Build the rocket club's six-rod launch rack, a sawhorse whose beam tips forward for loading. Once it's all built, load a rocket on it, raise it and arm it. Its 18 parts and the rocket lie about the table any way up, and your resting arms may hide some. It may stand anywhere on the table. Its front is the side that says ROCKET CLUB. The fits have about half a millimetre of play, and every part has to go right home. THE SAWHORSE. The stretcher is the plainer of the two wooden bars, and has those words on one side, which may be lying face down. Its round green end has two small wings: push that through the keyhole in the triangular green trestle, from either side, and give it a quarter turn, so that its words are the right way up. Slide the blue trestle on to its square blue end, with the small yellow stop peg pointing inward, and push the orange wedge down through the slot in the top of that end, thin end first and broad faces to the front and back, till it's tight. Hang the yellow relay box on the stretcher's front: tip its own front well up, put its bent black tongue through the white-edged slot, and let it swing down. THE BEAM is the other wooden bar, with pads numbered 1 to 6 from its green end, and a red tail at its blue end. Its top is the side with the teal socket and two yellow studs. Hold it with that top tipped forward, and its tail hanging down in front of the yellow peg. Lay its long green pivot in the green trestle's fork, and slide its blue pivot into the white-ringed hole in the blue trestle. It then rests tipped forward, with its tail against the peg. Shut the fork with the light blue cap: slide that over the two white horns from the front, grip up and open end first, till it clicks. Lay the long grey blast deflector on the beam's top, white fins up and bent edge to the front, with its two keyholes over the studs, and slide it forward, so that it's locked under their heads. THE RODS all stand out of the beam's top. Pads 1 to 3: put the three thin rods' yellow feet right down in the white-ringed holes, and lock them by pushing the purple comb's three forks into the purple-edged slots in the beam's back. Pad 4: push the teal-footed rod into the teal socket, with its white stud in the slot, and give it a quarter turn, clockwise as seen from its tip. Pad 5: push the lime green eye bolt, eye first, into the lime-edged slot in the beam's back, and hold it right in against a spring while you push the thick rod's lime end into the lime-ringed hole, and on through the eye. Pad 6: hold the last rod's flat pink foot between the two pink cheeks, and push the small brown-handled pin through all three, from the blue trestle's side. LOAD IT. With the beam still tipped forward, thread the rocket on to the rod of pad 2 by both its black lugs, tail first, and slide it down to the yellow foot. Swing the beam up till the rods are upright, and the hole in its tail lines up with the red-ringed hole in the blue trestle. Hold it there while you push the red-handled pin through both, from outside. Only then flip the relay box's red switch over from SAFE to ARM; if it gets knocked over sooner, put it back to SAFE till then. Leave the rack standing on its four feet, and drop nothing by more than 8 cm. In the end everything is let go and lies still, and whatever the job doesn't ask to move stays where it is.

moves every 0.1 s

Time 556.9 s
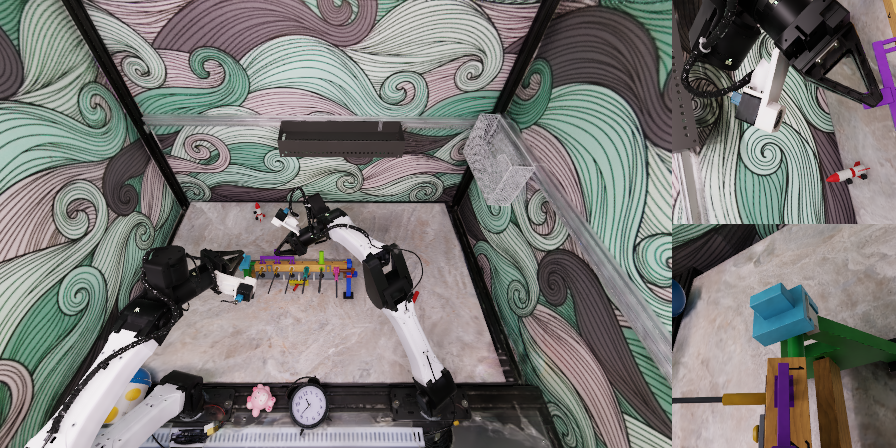C549 R455684384413542475500550587009 L443650357551536578477593472017

R500503499
R500503499
R500503499
R500503499
R500503499
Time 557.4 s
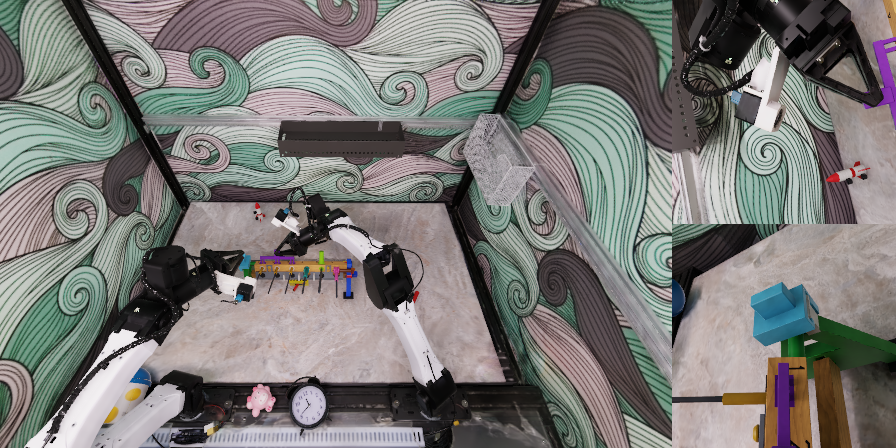C549 R455684384413542476499549587009 L443650357551536578477593472017

R500503500
R499502500
R500503500
R500502500
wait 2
R500503499
R500505498
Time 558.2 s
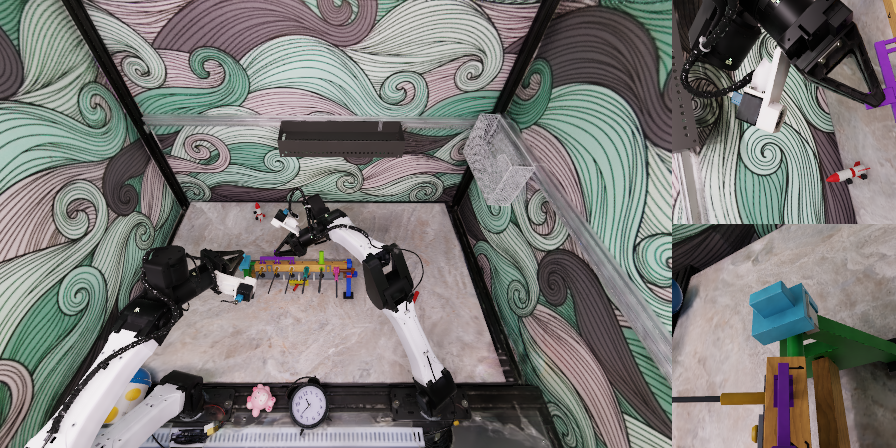C549 R455685384413543476500549587009 L443650357551536578477593472017

R500507497
R500506497
R500505497
R500504498
R500504498
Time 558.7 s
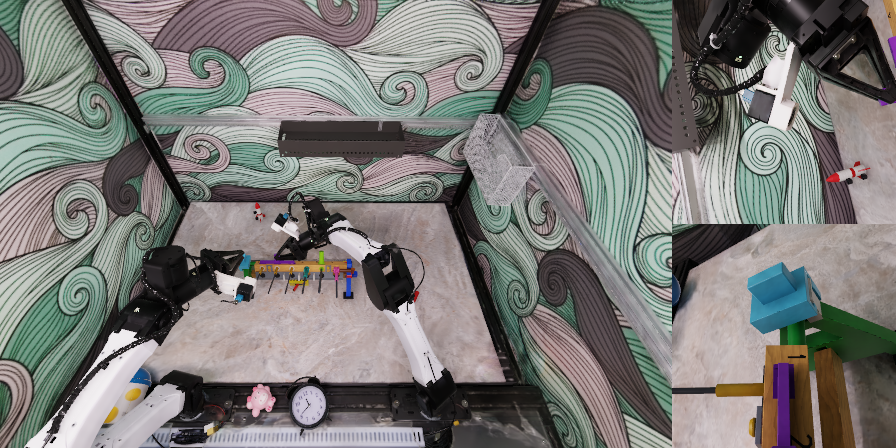C549 R455687382413543476499548588009 L443650357551536578477593472017

R500505498
R499504498
R499504498
R499504498
R499505498
R499505498
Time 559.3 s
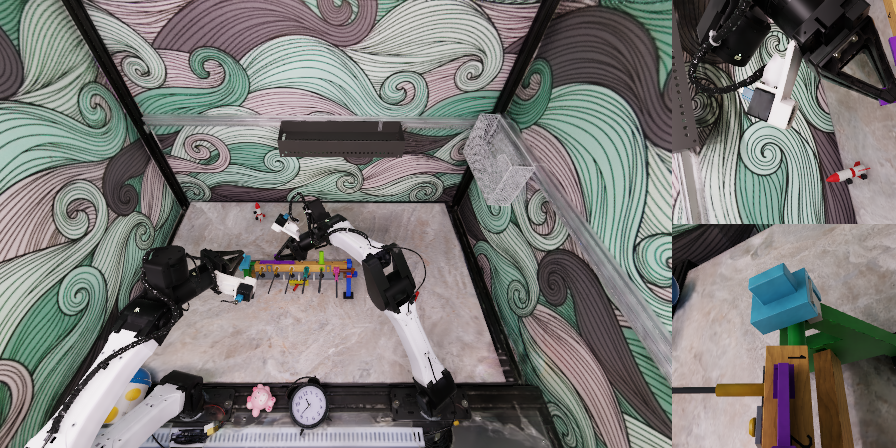C549 R455687382413543476499547588009 L443650357551536578477593472017

R499505498
R500504498
R500504498
R500504498
R500504498
R500504498
R500504498
R500504498
R501502500500500500491
R501500502
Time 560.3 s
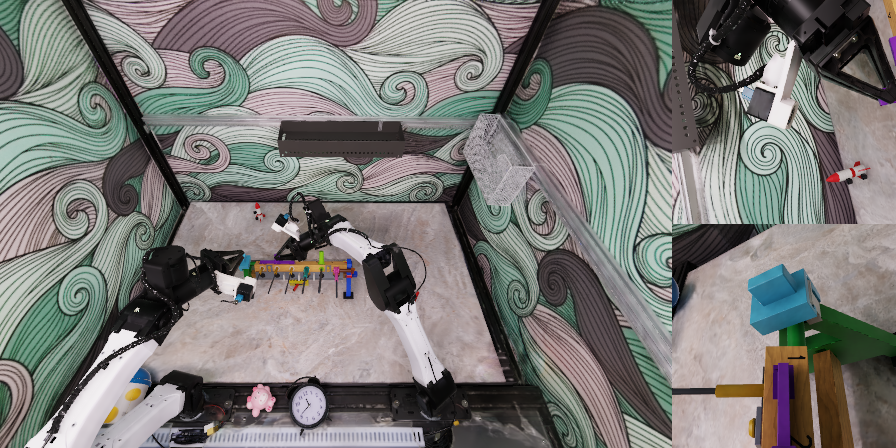C549 R455687382412542477500547588009 L443650357551536578477593472017

R501500502500500501527
R501500502500500501527
R501500502500500501521
R502497505
R503496508
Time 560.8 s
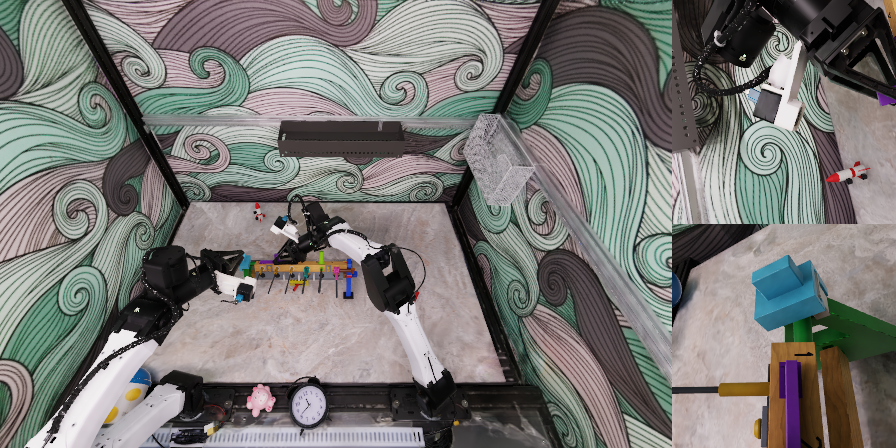C549 R455688381413543475499549587035 L443650357551536578477593472017

R503496508
R513491510 L499498513495496494500
R522486511 L498496526491493489500
R530482512 L498493536489490485500
R533475512503500502500 L497495542487489483500
R522474507504499503500 L496496542488488481506
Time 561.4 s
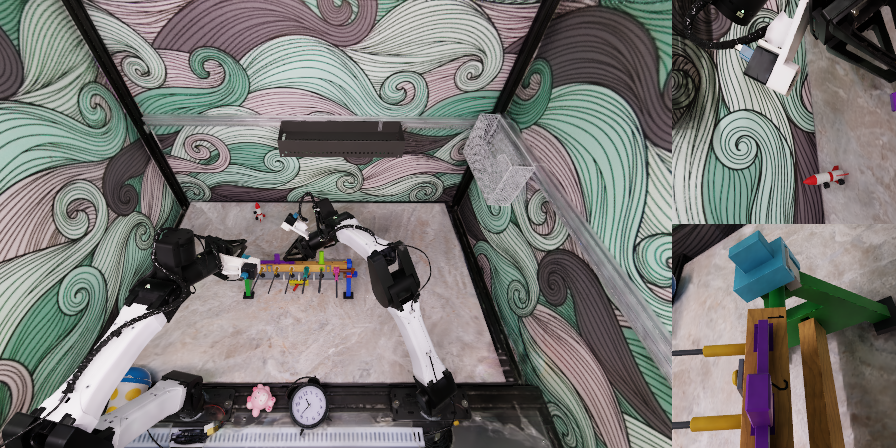C549 R464689385413544477503551586035 L443651368549542577491590457018

R510474502504498504500 L495493541490488480506
R502476499504497504500 L495493543491488479506
R498477497504497504500 L495496544490488479500
R498478498504497504500 L495500545490488479500
R498481498504498504500 L495502544490488479500
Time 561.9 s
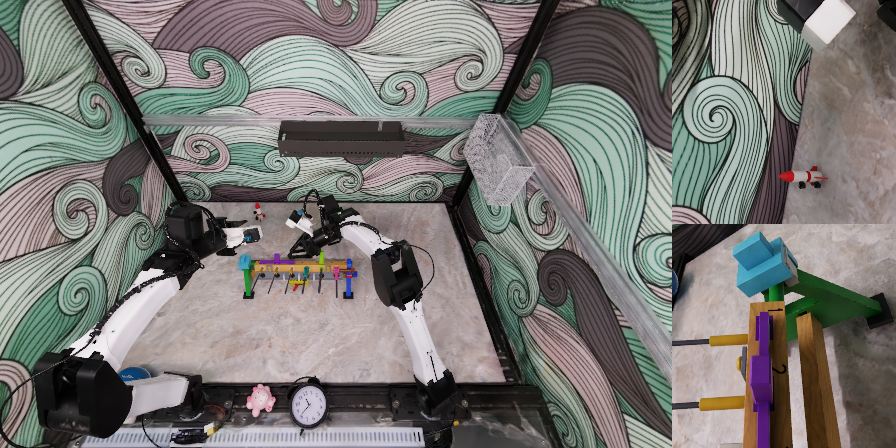C549 R466687385413544477502550587035 L440652385544543578519581444024

R498482499504498504500 L494505544490489479505
R498486499503499503500 L494507544490489480505
R499492500 L496503531494492485500
L496506530494492485500
L494508533494491484500
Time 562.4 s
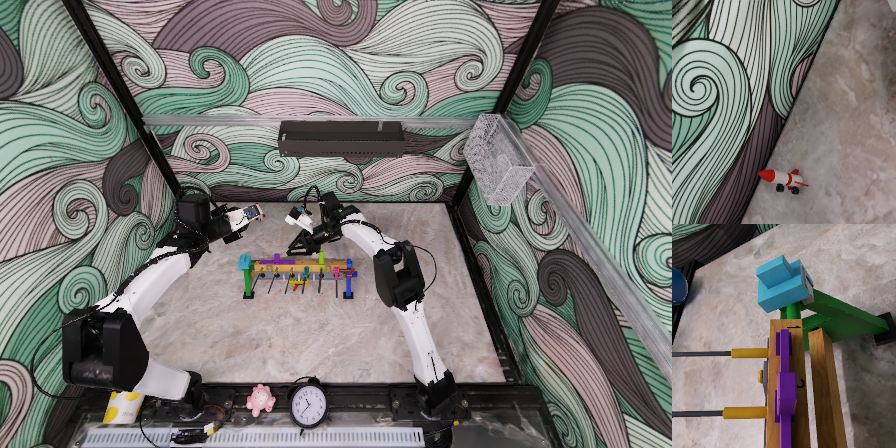C549 R465682385412542477499548588035 L438657399542545579542567439029

R499502501 L494506530495493487500
R499502501 L492512532494492486505
R499502501 L492514532493491485505
R500502501 L494510529496493487500
R500502501 L493516530495492486500
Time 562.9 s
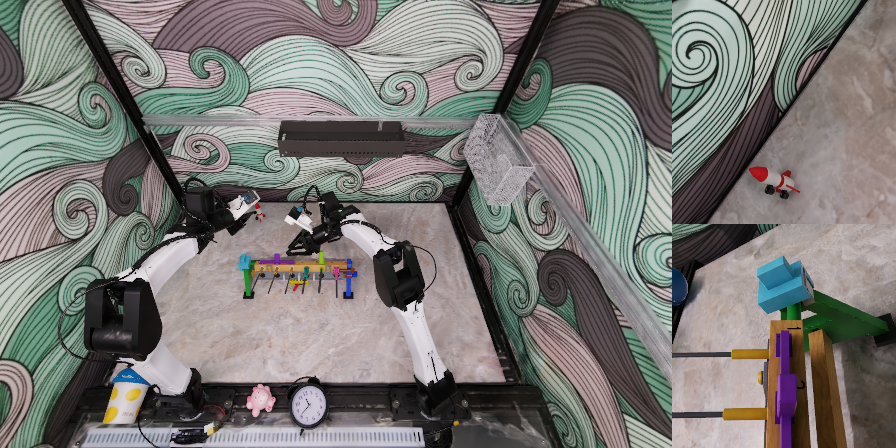C549 R465682385412542477499547588035 L435663410540547579559553439033

R500502501 L491519531494491485500
R500502501 L492514529495493487500
R500502501 L490518530495492486505
R500502501 L490521530494491485505
R500503501 L492518527496493487500
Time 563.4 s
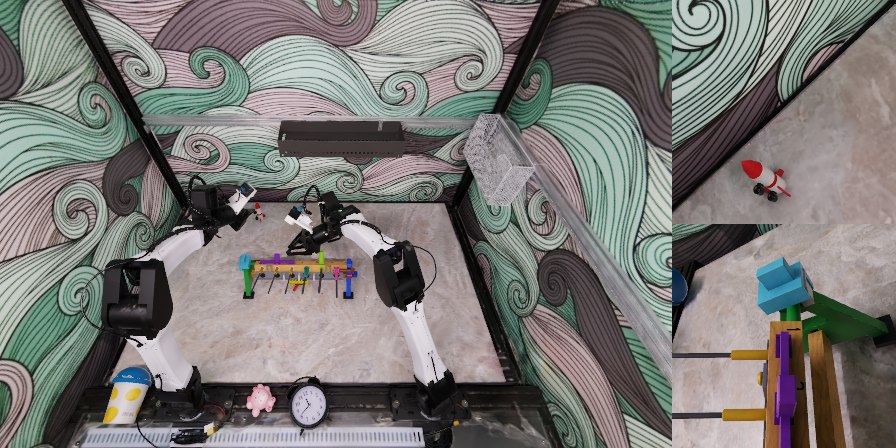C549 R465682385412542477499547588035 L431671421537548580573537443037

R500502500 L491523528494492486500
R501502500 L489526528494491485500
R500502500 L490521526496492487500
R500502500 L488527525495492487505
R500502500 L489527524495492487505
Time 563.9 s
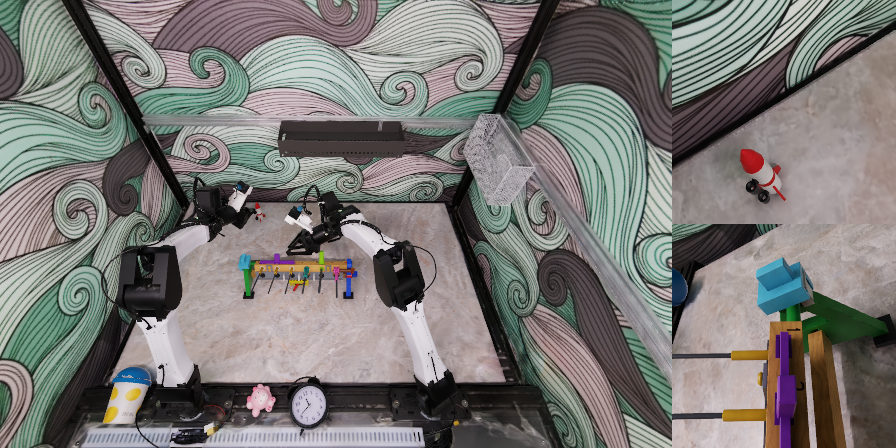C549 R465682385412542477499547588035 L428680429535550579583522449040

R501502500 L489525524496492487500
R500502500 L492519516497495490500
R500502500 L494516513498496492500
R500502500 L495513513499497493500
R500502500 L495513514499497493500
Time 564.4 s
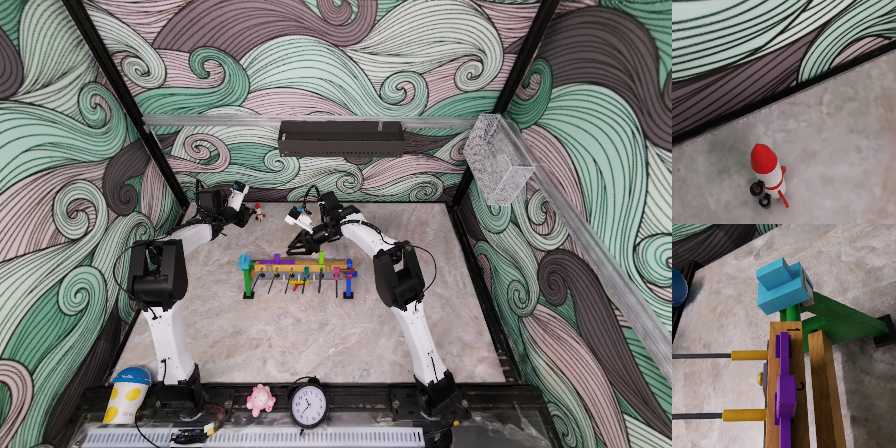C549 R465682385412542477499547588035 L424687436534550580590509456042

R500502500 L494516511499497494500
R500502500 L494516509498497495500
R500502500 L495514508499498496500
R501502500 L496512509499498496500
R501502500 L495512508499498496500
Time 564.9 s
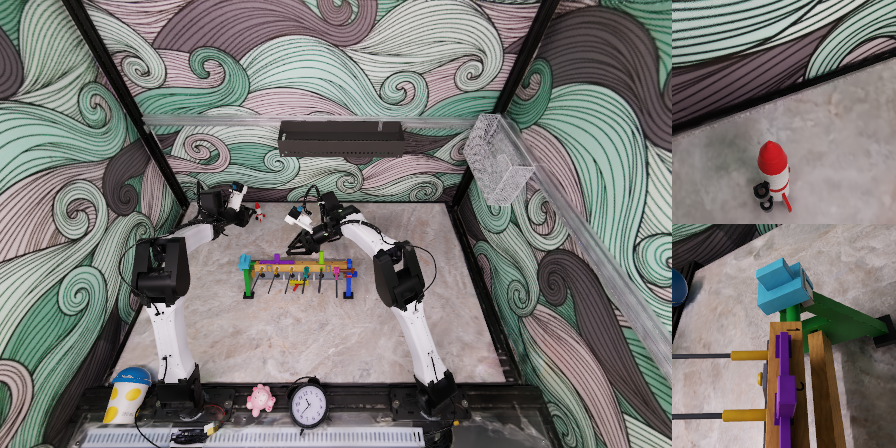C549 R465682385412542477499547588035 L423691438534550580592502460042

R500502500 L495513508499498496500
R500502500 L495512506
R501502500 L497510505
R500502500 L498507504
R500502500 L498506504
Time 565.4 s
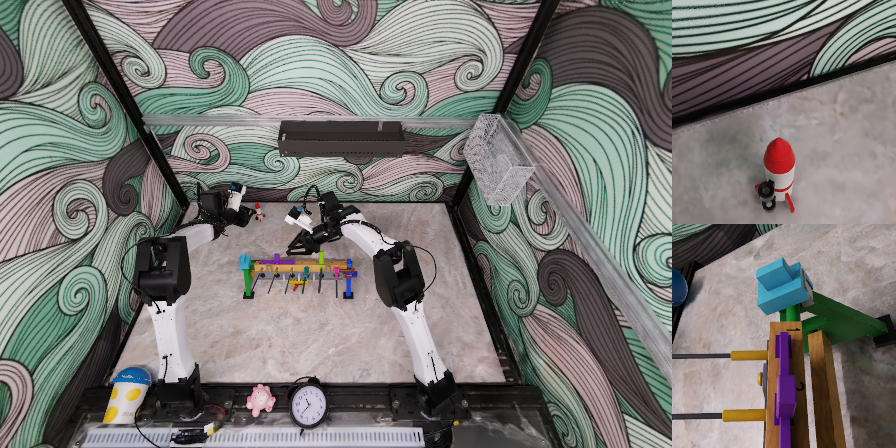C549 R465682385412542477499547588035 L422693439533551580593499462042

R500502500 L499506504
L498506504
L498506503
L499504501
hold
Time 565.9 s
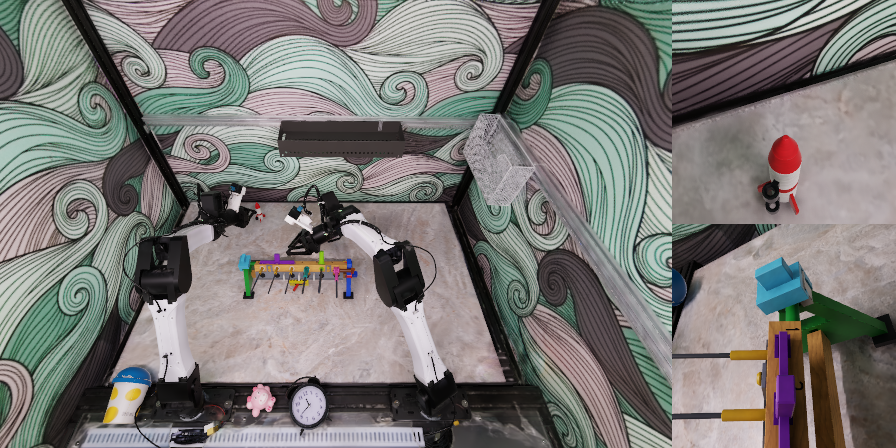C549 R465682385412542477500547588035 L422694440534550580592499462042

hold
hold
hold
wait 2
L506509508500500501500
L511516515500499502500
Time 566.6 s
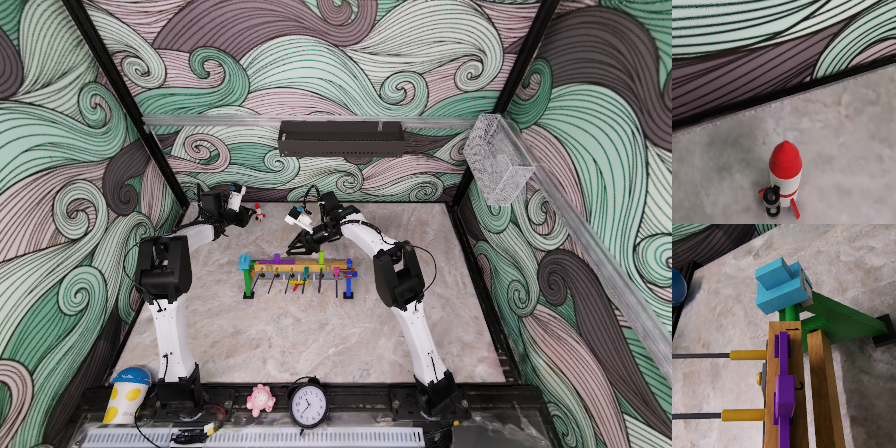C549 R465682385412542477500547588035 L422694441534549580592499462042

L510517516
L510519515
L510515514
L508510515
L505507510
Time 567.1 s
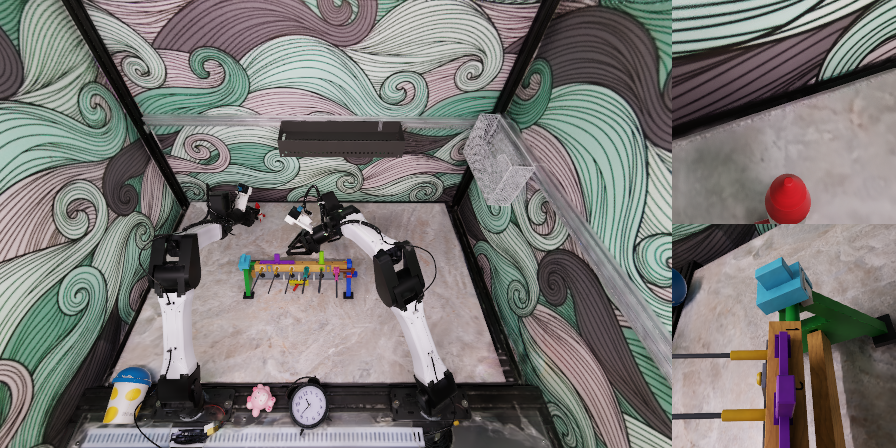C549 R465682385412542477500547588035 L424701447533550580592500462042

L505508508
L505508507
L506508508
L506509507
L506509507
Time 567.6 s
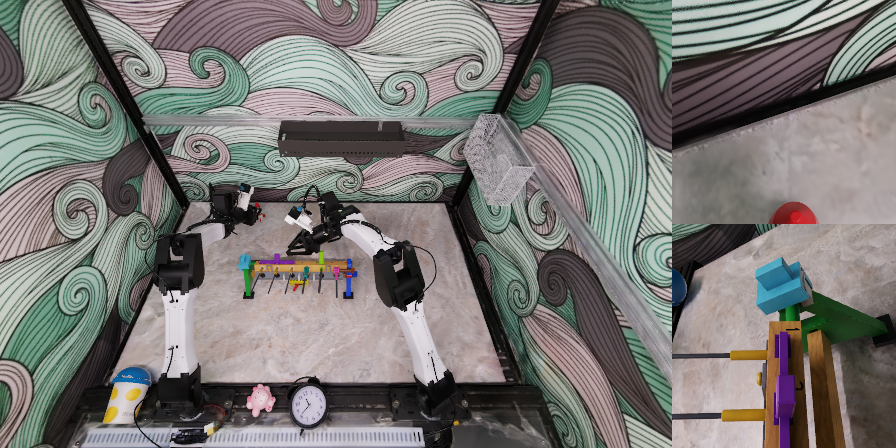C549 R465682385412542477500547588035 L425703450533549581592501462042

L506510506
L505510505
L505508502497498500500
L504506500497498500500
L504505499497499500500
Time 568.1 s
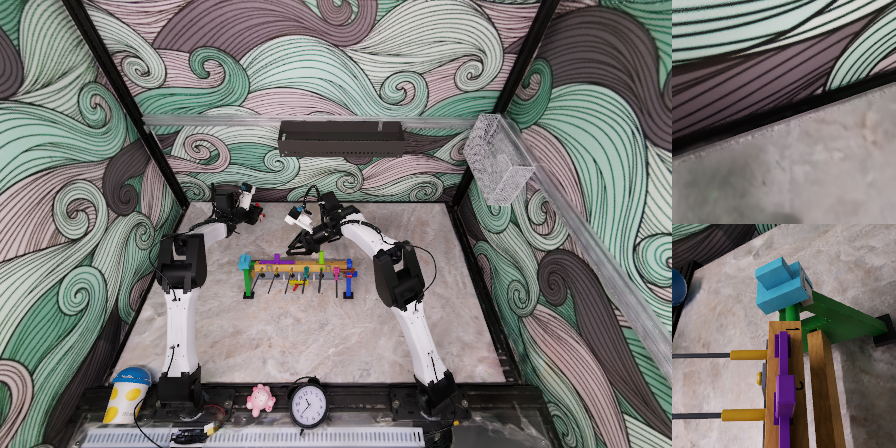C549 R465682385412542477500547588035 L426704452533548581593501462042

L504506499497499500500
L504506499497499500500
L503507498497499500500
L502507498
L500505498
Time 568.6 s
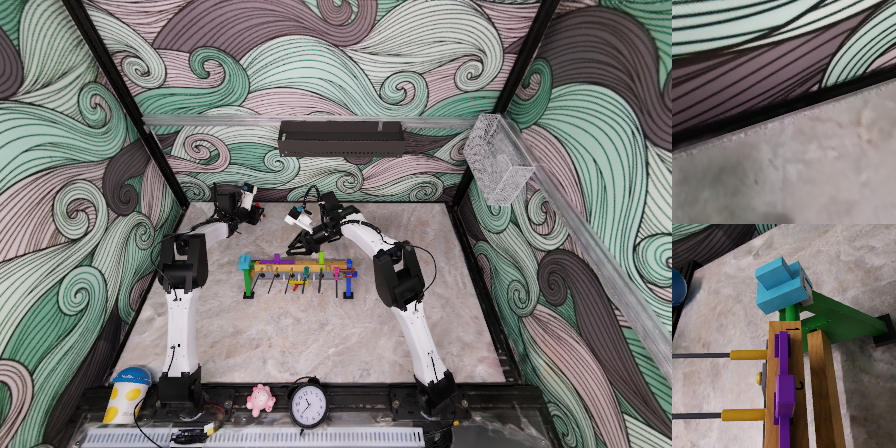C549 R465682385412542477500547588035 L427705452532550580593500462042

L499503499
hold
L499500500500500500460
L499500500500500500460
L499500500500500500480
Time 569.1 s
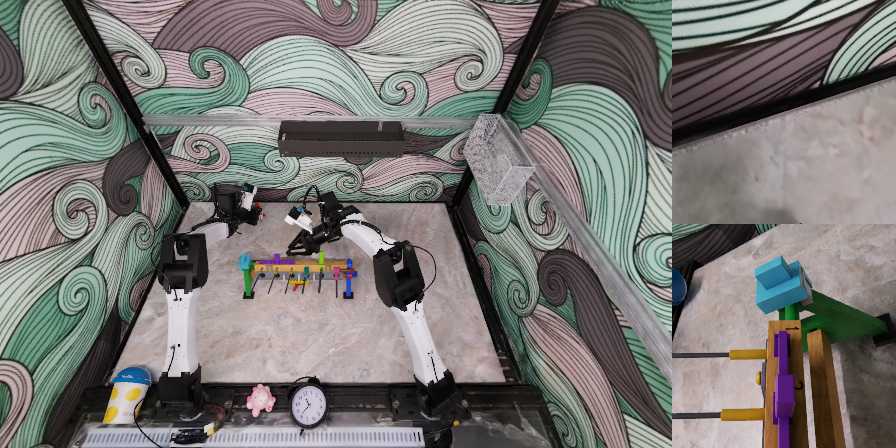C549 R465682385412542477500547588035 L427705452532551580593500463021

L500500500500500500480
L500500500500500500480
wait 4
L499485499
L498470499
L494470484500503500490
L490471470501505500490
L490471464503507500490
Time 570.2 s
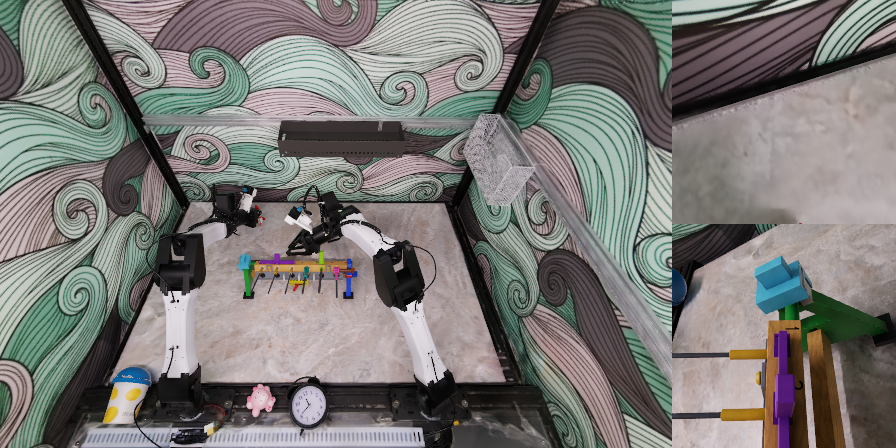C549 R465682385412542477500547588035 L427705446534555577592498461021

L487471462505509500490
L486473463508510500490
L487475460508511500490
L493473473509510500490
L494474472509510500490
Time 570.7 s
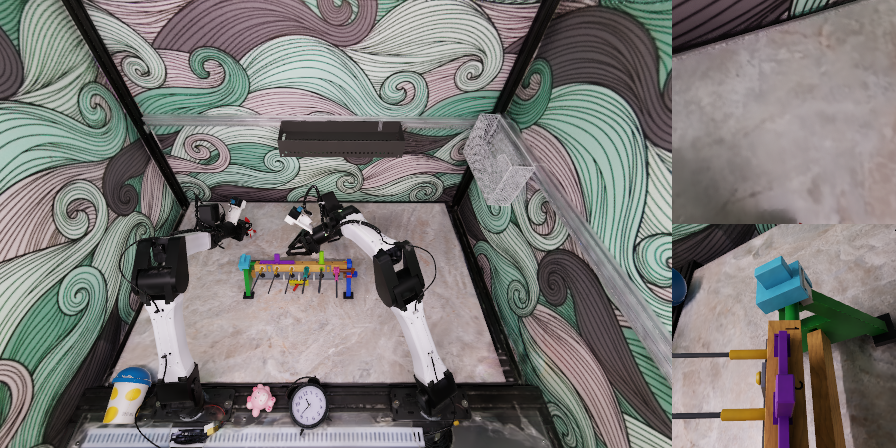C549 R465682385412542477500547588035 L421705431540556573589496454021

L495475468509511501490
L493477461508512501490
L493476471508510501490
L494477476508509500490
L497479478508509500490
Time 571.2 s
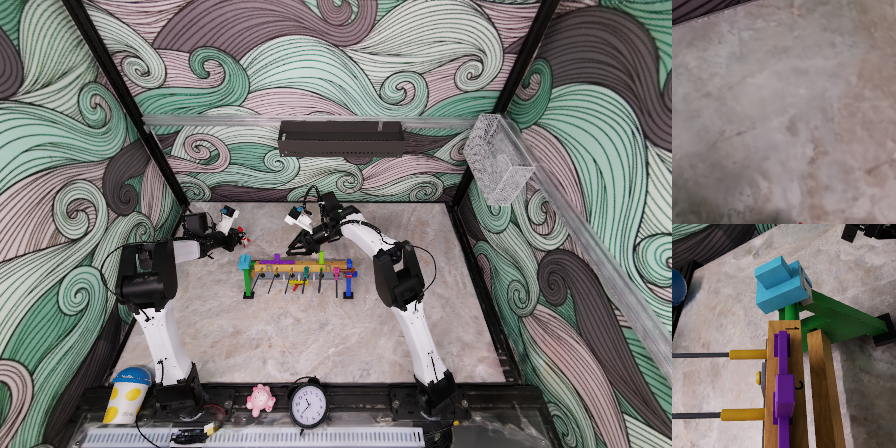C549 R465682385412542477500547588035 L417705419546555570585496447021

L498480477508509500490
L498478481508508500490
L498478484508507501490
L499478487507506501490
L500480487507506501490
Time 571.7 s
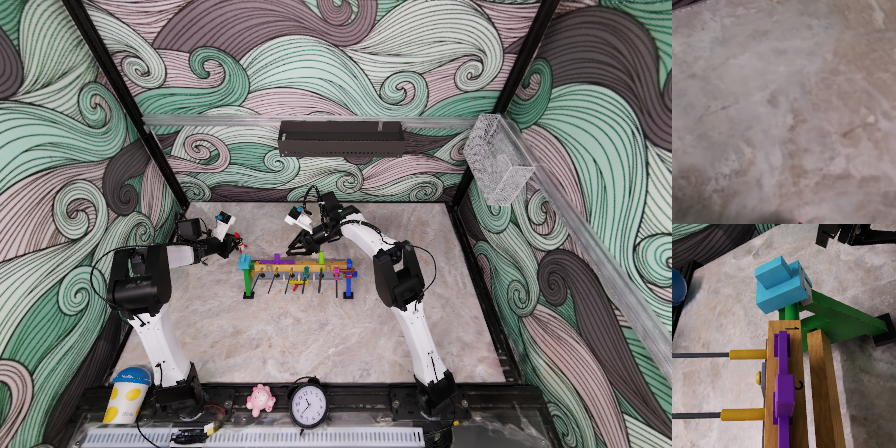C549 R465682385412542477500547588035 L416704413550554568582496443021

L499481487506505500490
L499483486505505500490
L499483487505505500490
L500482490505504500490
L501483491505504500490
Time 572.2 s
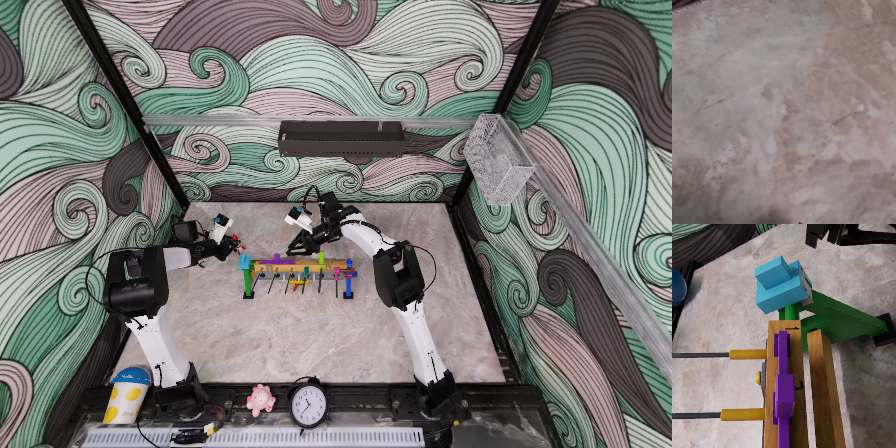C549 R465682385412542477500547588035 L415704410552553567580498441021

L501484493504503500490
L501484494504503499490
L501484494504503499490
L501484494504503499490
L501486495504502500490
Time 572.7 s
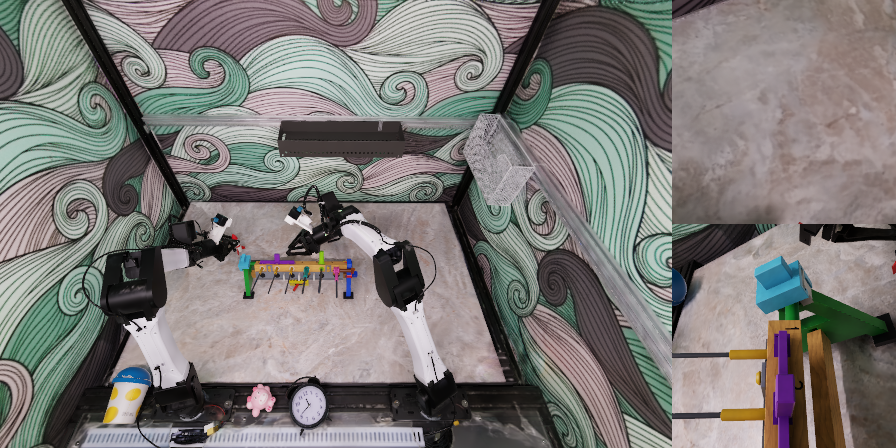C549 R465682385412542477500547588035 L415702409553551568580498439021

L501491497
L501498498
L500502500
L500503500
L500502500
L499502500
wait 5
L499505501
L499509502
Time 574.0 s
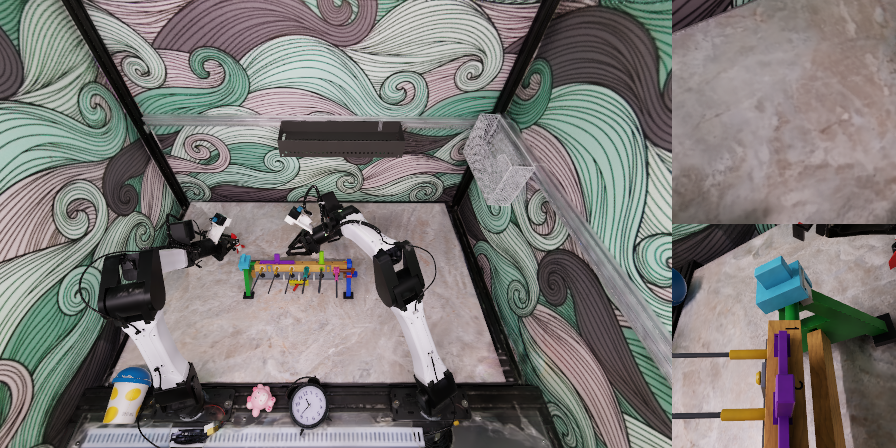C549 R465682385412542477500547588035 L415699408554550568579500438021

L499512502
L499514501
L500517500
L500518500
L500518500
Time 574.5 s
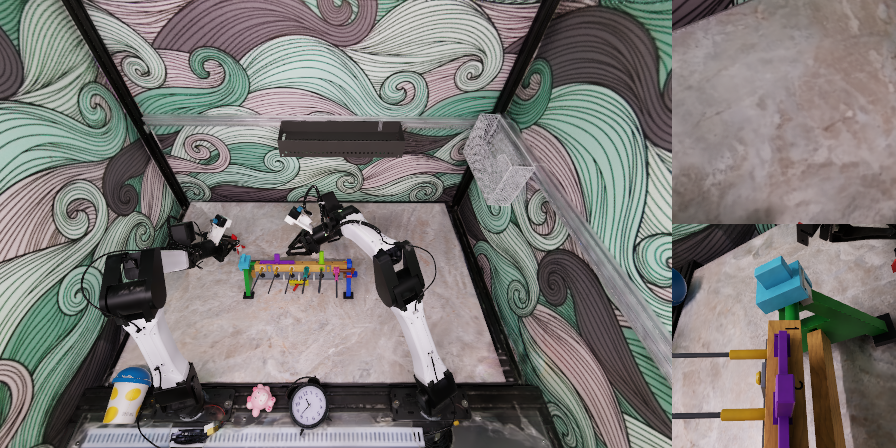C549 R465682385412542477500547588035 L415701409554549569579501438021

L500516501
L500513500
L500510500
L500509500
L500509500
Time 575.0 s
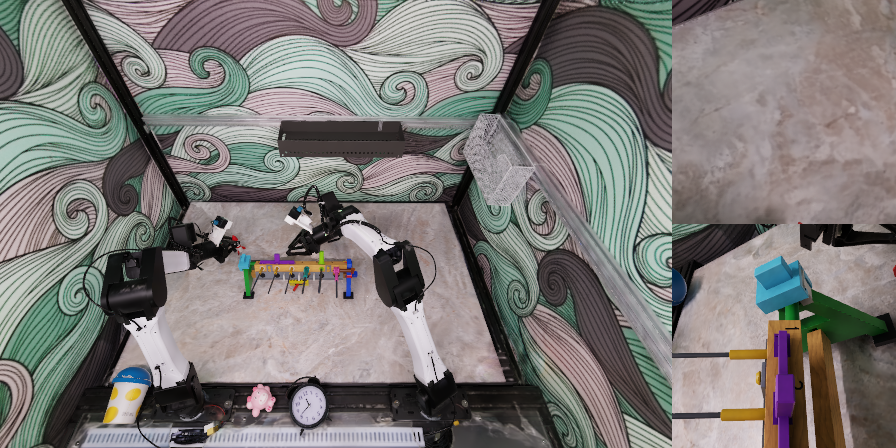C549 R465682385412542477500547588035 L415703409554549569579501438021

L500509500
L500509499
L500506500
L500503500
hold
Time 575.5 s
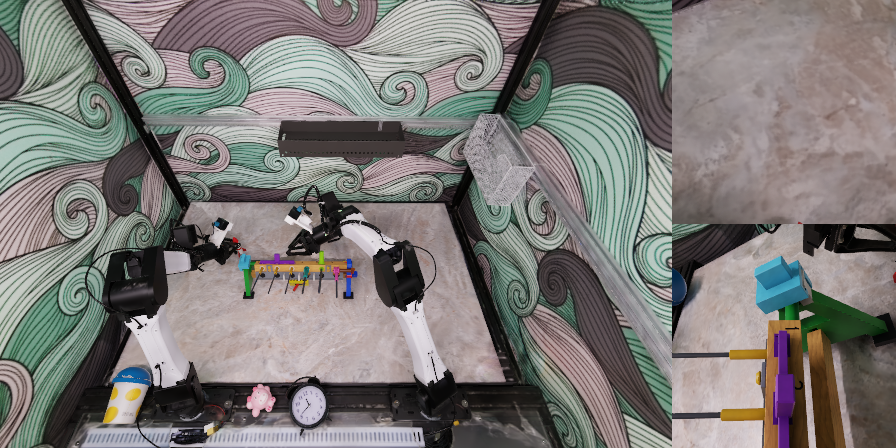C549 R465682385412542477500547588035 L415705409554550568579500438021

hold
hold
L500500500499499500524
L500500500499499500524
L500500500499499500521
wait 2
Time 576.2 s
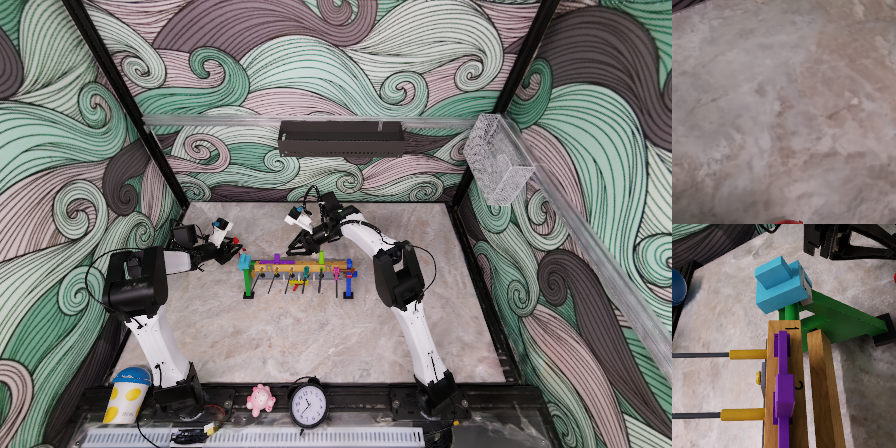C549 R465682385412542477500547588035 L415705409553550568579500439044

hold
hold
L493490491
L486481481
L484475477498499498500
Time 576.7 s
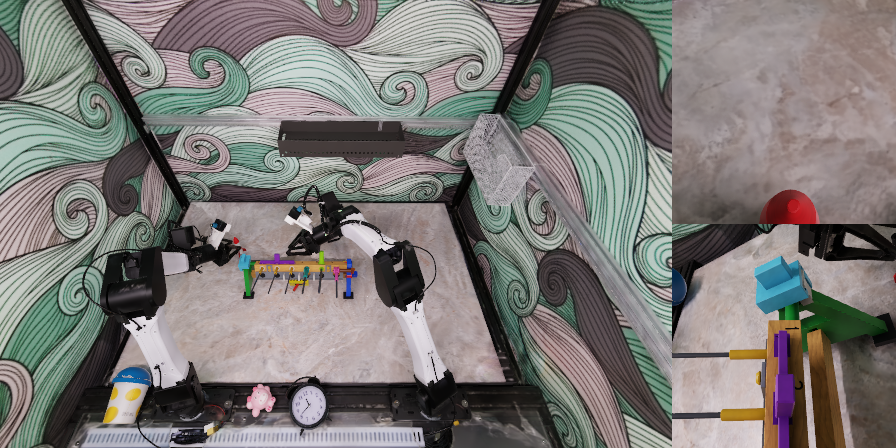C549 R465682385412542477500547588035 L414706407552552568580498440044

L485469479497498496500
L495474487493497492500
L503485491488495487500
L505490495484492484500
L503487499483490484500
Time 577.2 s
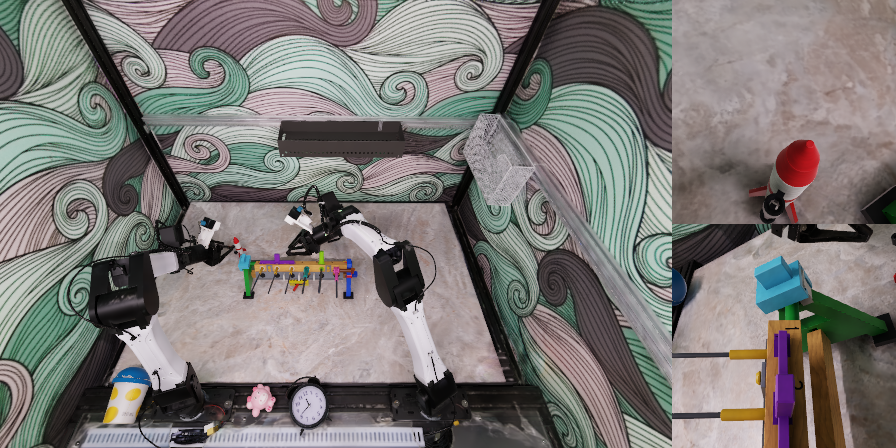C549 R465682385412542477500547588035 L409700402551555566584482449044

L502485501483489484500
L502486501483488484500
L501489499482487484500
L501491499481486484500
L500491500481485485500
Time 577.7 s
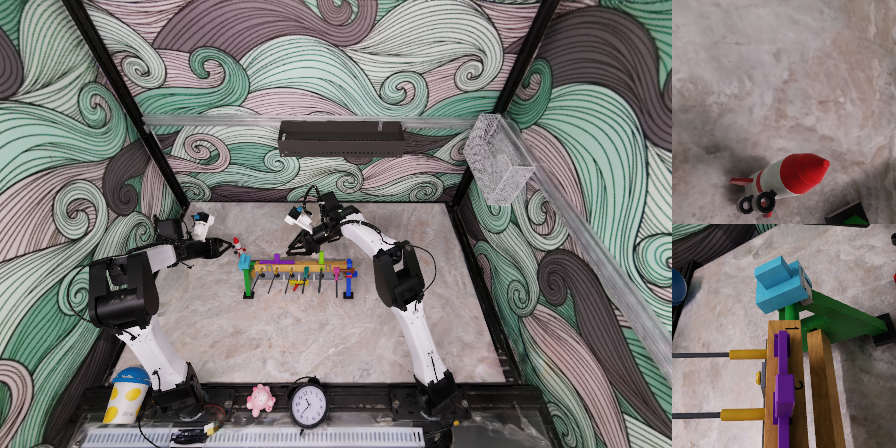C549 R465682385412542477500547588035 L408698402552559562585457470044

L500491501481485486500
L500492501481485486500
L501494500481485486500
L502496500480485486500
L503498499479485486500
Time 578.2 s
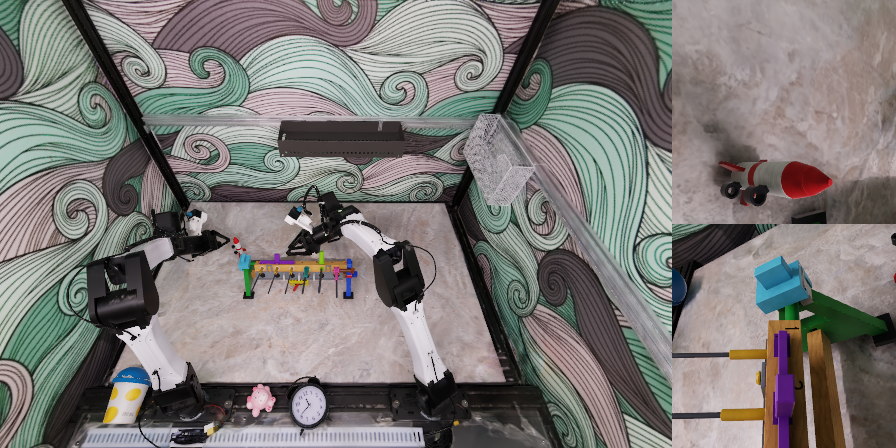C549 R465682385412542477500547588035 L407695403550563559580440497044

L503499499479485486500
L503499499479484487500
L502500498479484487500
L502500499479484487500
L502499499479484488500
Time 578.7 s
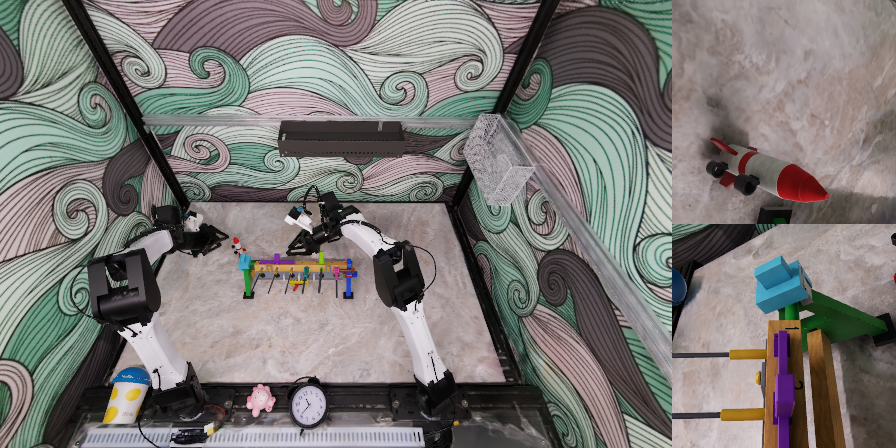C549 R465682385412542477500547588035 L407694404549569554567431526044

L503500498479484488500
L503499498479483488500
L503500497478483488500
L503500497478483489500
L503500497478483489500
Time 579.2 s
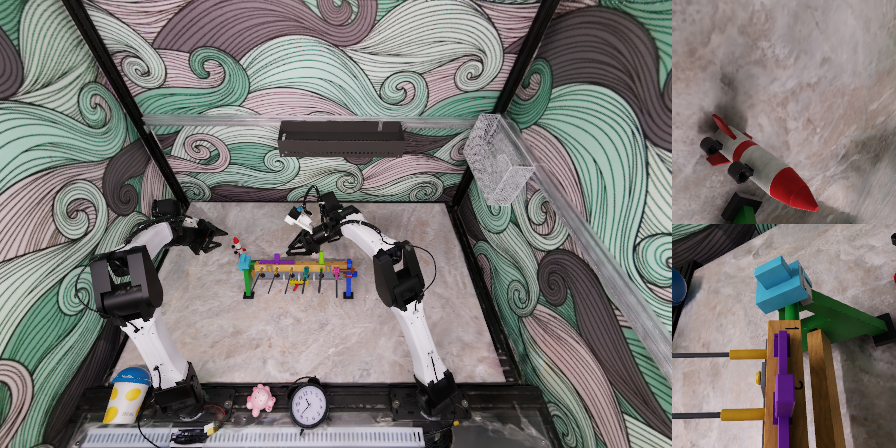C549 R465682385412542477500547588035 L406693405548573548549432554044

L503500496478482489500
L503500496478482490500
L503500496478482490500
L503500496478482490500
L503500495478482491500
